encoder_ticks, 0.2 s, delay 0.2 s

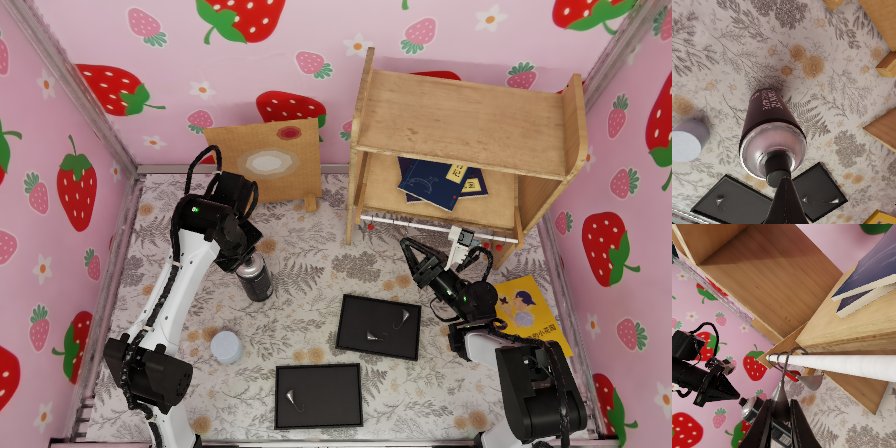R joints 8 100 33 76 -34 55, 408 -154 229, 73 67 14, 52 -41 -75, 16. L joints -17 113 117 -83 -1 -63, 395 191 218, 19 -5 -98, 71 -68 18, 0. Camera 0 0 1085, 47 0 -88, -1 -100 0
2142,3181,2426,2917,1658,2674,16,1858,3338,3383,1109,2040,1328,0

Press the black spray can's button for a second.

2142,3181,2426,2914,1658,2674,44,1858,3338,3383,1109,2040,1328,0
